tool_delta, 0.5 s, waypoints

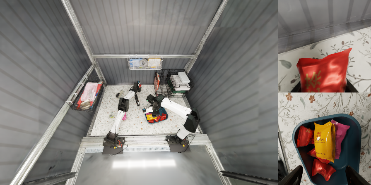R 142 742 334, -5 100 -1, -9 0 100, 69. L -6 862 790, 27 57 77, 94 -1 -33, 49. Camera 882, 0 78 63, 100 0 0

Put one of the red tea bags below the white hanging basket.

R503508533500501499507 L502501499501501500521
